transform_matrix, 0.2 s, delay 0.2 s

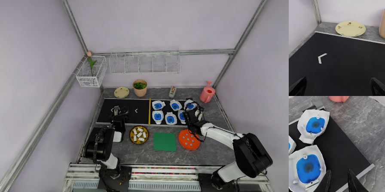R 370 -221 101, 68 -36 -64, -51 -86 -6, 26. L 376 358 98, 86 37 -34, 37 -93 -6, 92. Camera -100 89 894, 64 8 -76, 9 -100 -3
right matrix: 0.524 -0.514 0.679 0.370 -0.369 -0.856 -0.363 -0.221 0.768 -0.060 -0.638 0.101; gripper: 0.026
left matrix: 0.339 0.372 0.864 0.376 0.074 -0.926 0.369 0.358 0.938 -0.061 -0.342 0.098; gripper: 0.092

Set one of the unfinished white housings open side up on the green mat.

right matrix: 0.416 -0.804 0.425 0.344 -0.695 -0.582 -0.422 -0.145 0.587 -0.120 -0.800 0.100; gripper: 0.024
